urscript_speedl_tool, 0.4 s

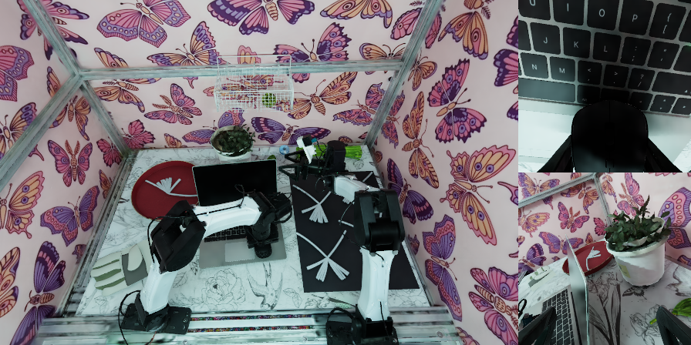R 85 704 605, -95 10 29, 30 34 89, 92. L -5 854 360, 0 100 0, 97 0 24, 58. Camera 881, -1 78 62, 100 2 0

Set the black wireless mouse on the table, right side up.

speedl(in_tool([0.001, 0.000, 0.000, 0.00, 0.00, 0.00]), a=5) # right
rq_move(0) # right
speedl(in_tool([0.000, 0.000, -0.074, 0.02, 0.00, 0.00]), a=5) # left
rq_move(109) # left
